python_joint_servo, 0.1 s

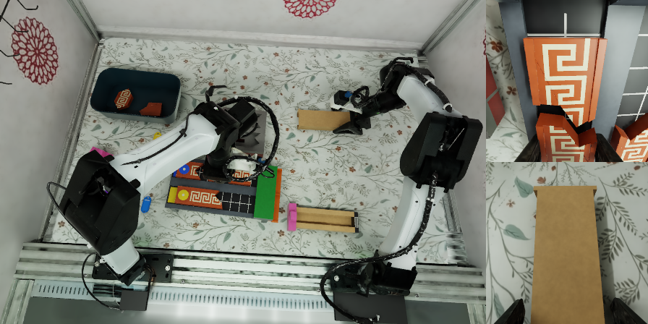R joints -7 142 113 -69 -40 -98, 460 -250 23, 0 64 -77, 100 0 0, 78. L joints -38 108 81 -67 3 55, 249 95 83, -10 1 -100, -99 7 10, 45. Camera 25 37 800, 34 0 -94, 5 -100 2
right.servo_j([-0.122, 2.479, 1.976, -1.196, -0.692, -1.705])
right.gripper.move(0.078)
left.servo_j([-0.671, 1.884, 1.409, -1.176, 0.058, 0.954])
left.gripper.move(0.045)

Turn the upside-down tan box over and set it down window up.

right.servo_j([-0.119, 2.476, 1.956, -1.178, -0.701, -1.712])
right.gripper.move(0.059)
left.servo_j([-0.645, 1.887, 1.400, -1.168, 0.061, 0.978])
left.gripper.move(0.030)
